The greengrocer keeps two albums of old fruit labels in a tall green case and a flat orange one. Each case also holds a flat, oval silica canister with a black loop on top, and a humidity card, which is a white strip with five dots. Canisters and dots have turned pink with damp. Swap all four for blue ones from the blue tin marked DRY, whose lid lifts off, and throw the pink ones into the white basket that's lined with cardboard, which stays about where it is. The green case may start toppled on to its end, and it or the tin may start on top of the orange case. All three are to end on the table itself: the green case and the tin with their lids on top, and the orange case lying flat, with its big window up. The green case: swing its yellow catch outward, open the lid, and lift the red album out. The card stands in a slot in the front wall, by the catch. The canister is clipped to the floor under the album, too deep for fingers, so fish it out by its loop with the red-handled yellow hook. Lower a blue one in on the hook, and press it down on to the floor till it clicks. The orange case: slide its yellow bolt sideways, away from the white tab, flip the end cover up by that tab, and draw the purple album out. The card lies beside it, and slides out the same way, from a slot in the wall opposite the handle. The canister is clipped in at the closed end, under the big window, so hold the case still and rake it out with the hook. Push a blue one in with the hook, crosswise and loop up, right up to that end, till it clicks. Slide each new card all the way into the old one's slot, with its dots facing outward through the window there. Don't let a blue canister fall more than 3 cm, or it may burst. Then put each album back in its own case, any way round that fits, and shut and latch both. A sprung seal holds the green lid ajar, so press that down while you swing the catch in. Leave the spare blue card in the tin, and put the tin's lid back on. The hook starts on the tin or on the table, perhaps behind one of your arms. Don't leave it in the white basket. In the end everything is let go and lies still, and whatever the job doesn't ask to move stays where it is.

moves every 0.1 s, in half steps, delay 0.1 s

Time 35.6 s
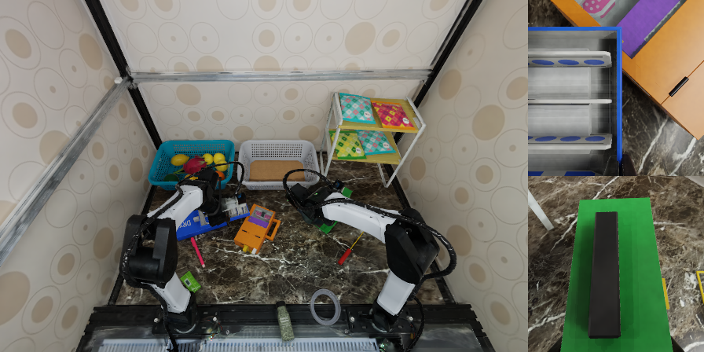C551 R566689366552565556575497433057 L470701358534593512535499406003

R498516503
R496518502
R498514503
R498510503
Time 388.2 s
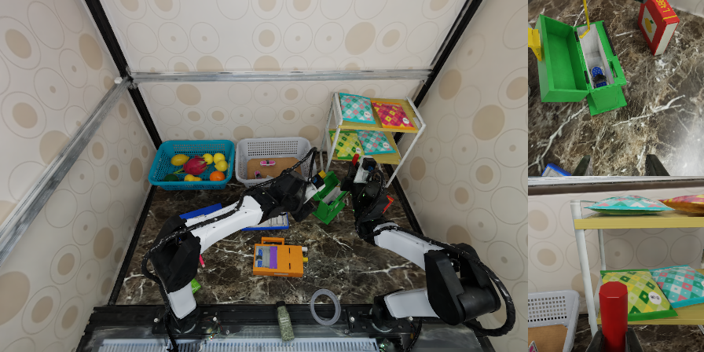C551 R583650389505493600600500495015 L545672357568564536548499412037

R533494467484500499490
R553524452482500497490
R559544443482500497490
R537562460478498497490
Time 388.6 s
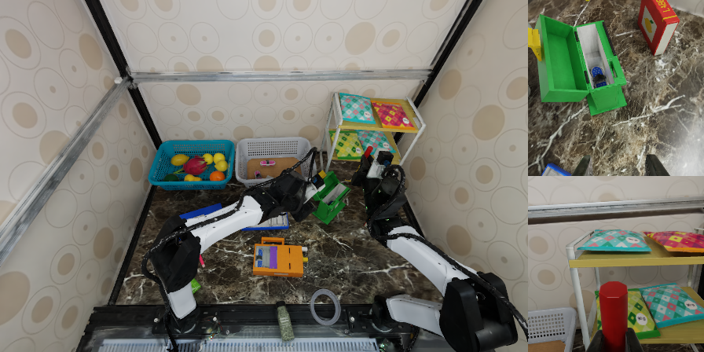C551 R589639383507489599600500493015 L545672357568564536548499412037

R533570462472496498490
R537570457468496500490
R533568462470498501490
R517582465459500506490
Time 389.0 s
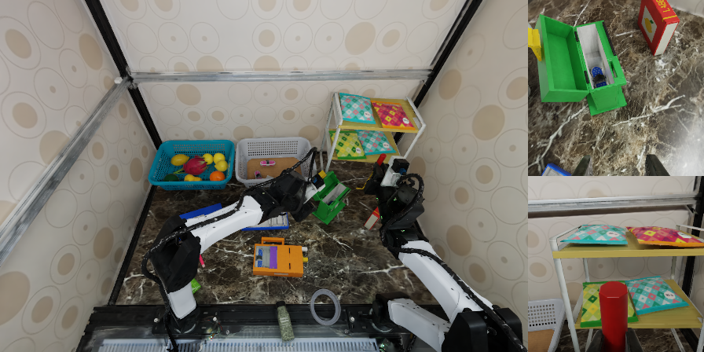C551 R597639375508492599600499492015 L545672357568564536548499412037

R498606472445500508490
R488634472432504511490
R485632465429508514490
R486626464431512515490
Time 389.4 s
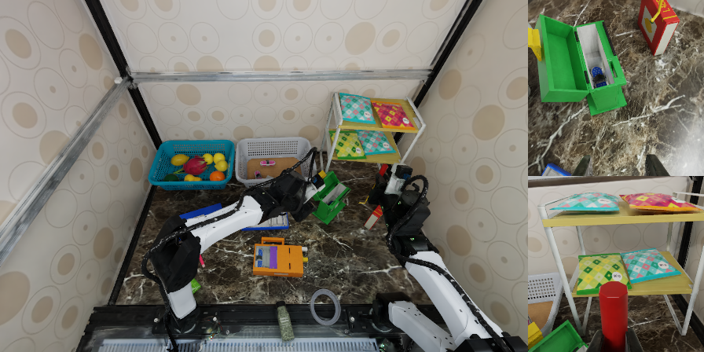C551 R597648370507511599600502493015 L545672357568564536548499412037

R491626460432516514490
R494628457430518513490
R495630455430518513490
R497630452432518511490
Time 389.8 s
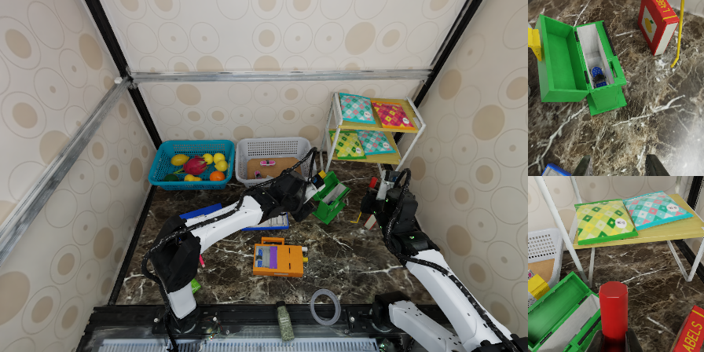C551 R593661366508537592599507489015 L545672357568564536548499412037

R496628449432520511490
R494624445432518511490
R494618442432518511490
R495616441433518509490
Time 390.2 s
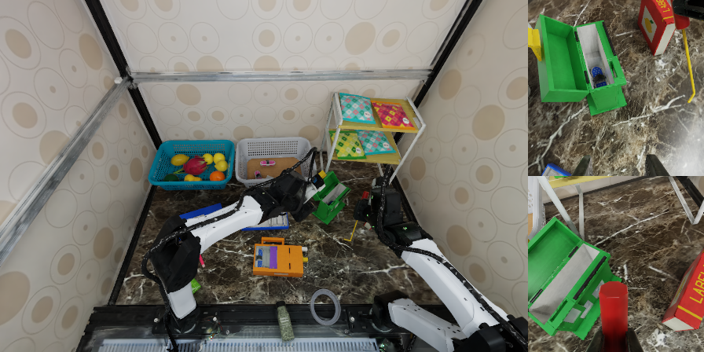C551 R590675361509562578598510481015 L545672357568564536548499412037

R493616437432516511490
R489616434433514512490
R488614433432514514490
R488612433432512514490
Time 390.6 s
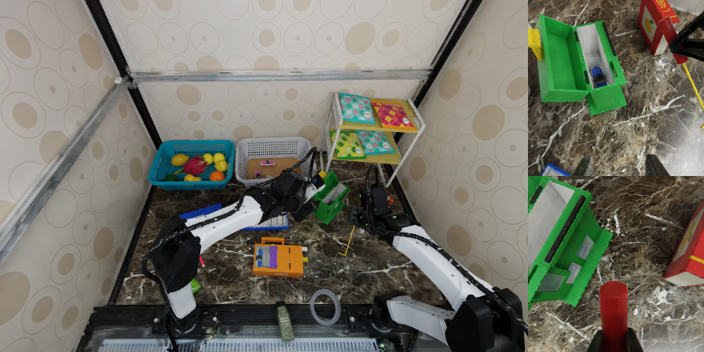C551 R588689356508581558595510472015 L545672357568564536548499412037

R488608433432512514490
R489604434432512514490
R493594437436512512490
R497574442447510510490
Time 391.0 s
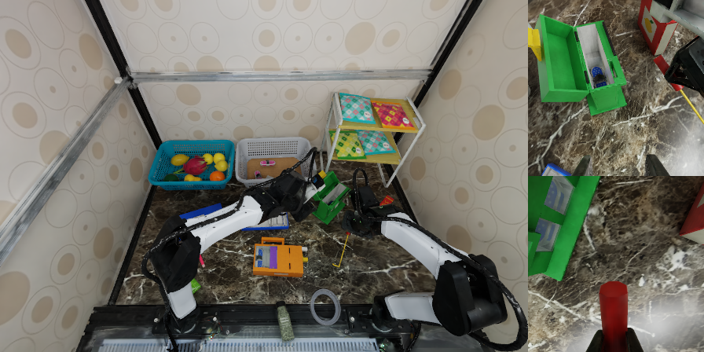C551 R585703352503594535593510465015 L545672357568564536548499412037

R500564444453508509490
R503556446455506505490
R506556449456506504490
R505552447457504502490
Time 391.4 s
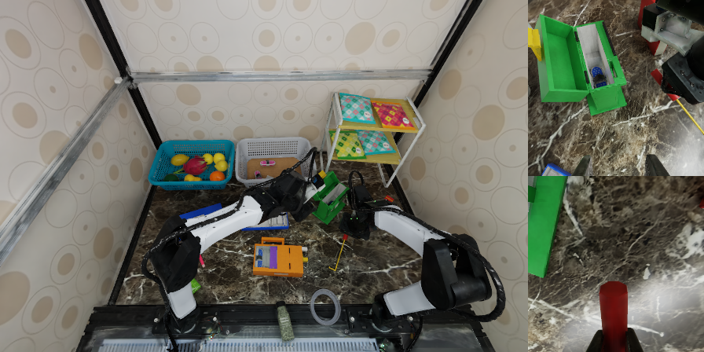C551 R584710350498598521592510461015 L545672357568564536548499412037

R507546444460504502490
R508536447466502501490
R510534446470502498490
R510536446472502498490
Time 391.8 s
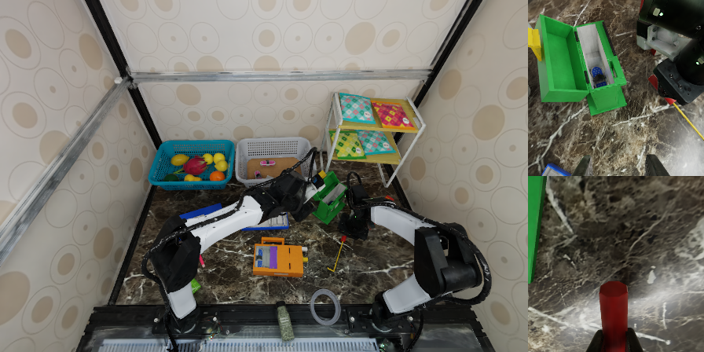C551 R583713350496599515591510459015 L545672357568564536548499412037

R510540446473502496490
R512544448473500496490
R513542446473500496490
R513540443472502495490
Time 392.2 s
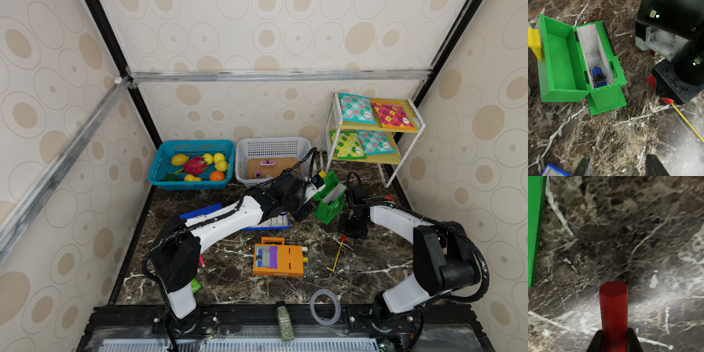C551 R583714351495599515591510459015 L545672357568564536548499412037

R513536439472500495490
R512536438472500495490
R512536438472500495490
R512536438472500495490
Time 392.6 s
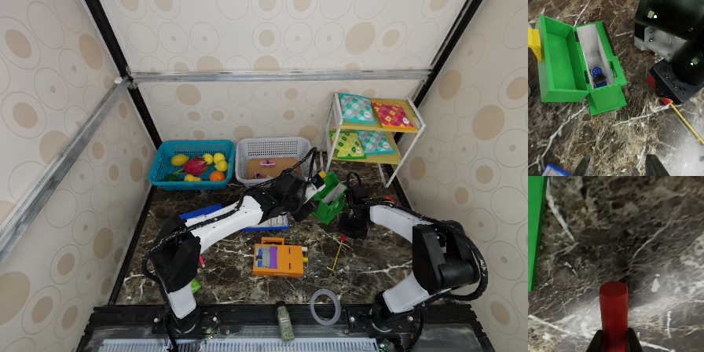C551 R583715351495599515591510459015 L545672357568564536548499412037

R511530442475500495490
R509518455479500495490
R507508469485500497490
R507508473487500498490
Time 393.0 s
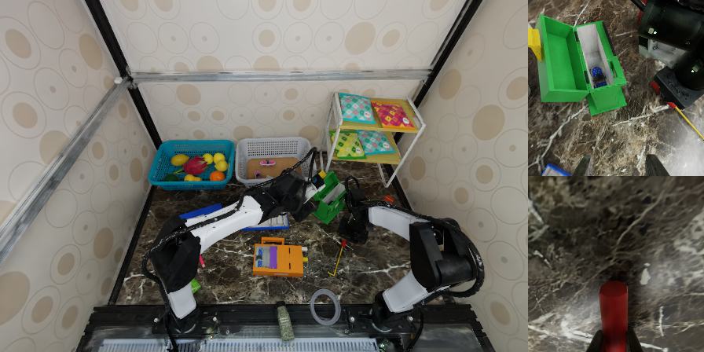C551 R584718347496600509591507458015 L545672357568564536548499412037

R504508476490500498490
R504506483492500497490
R504506488
R503506492
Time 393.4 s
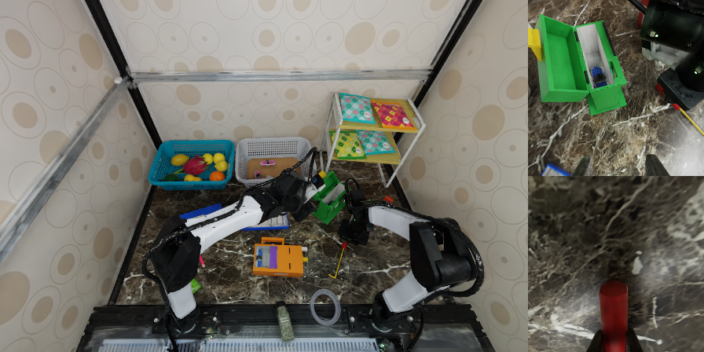C551 R584718345497600505591505458015 L545672357568564536548499412037

R502504494
R502504494
R502504494497500498526 L469502503499498504500
R502504494497500498526 L441504505498496506500
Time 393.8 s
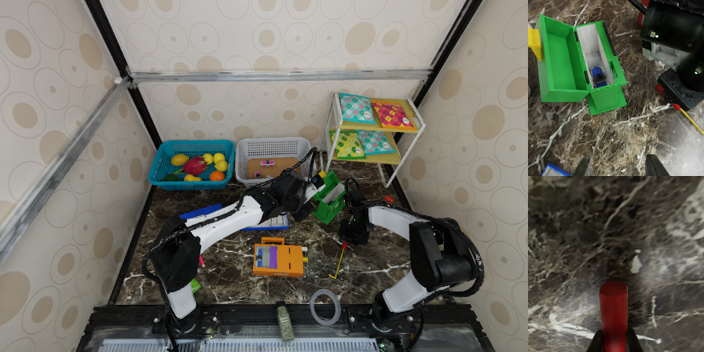C551 R584718345497600505591505458017 L545672357568564536548499412037

R502504497498500499520 L413504506497494508500
R500494514507500500500 L417502504498496506500
R500462517509500501500 L415494500499498504500
R499432516509500501500 L416496495499500504500
